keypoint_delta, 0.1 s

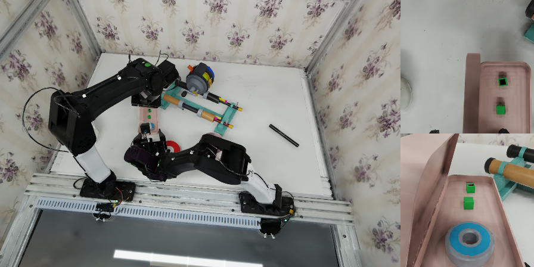R -187 761 434, -17 27 95, 98 1 17, 70. L -211 666 517, -39 85 35, 92 36 15, 43. Camera 839, 2 87 50, 100 -2 0

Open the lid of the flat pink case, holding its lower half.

R500500500507500501493500499 L494519506498501494506504499
